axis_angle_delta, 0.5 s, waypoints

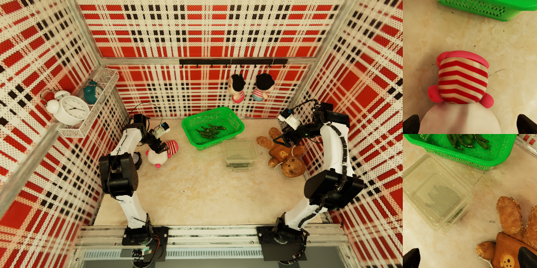R 370 -326 278, 41 50 -76, 71 -70 -7, 94. L 432 271 132, 33 -43 -84, -77 -63 2, 94. Camera -118 59 880, 64 -1 -77, -1 -100 1

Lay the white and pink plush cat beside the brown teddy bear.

right position: 0.3 -0.1 1.5; rotation: -0.29 -0.95 -0.06 3.8; gripper: 9.5
left position: 0.6 0.6 -0.7; rotation: 0.77 0.41 0.48 2.3; gripper: 9.5
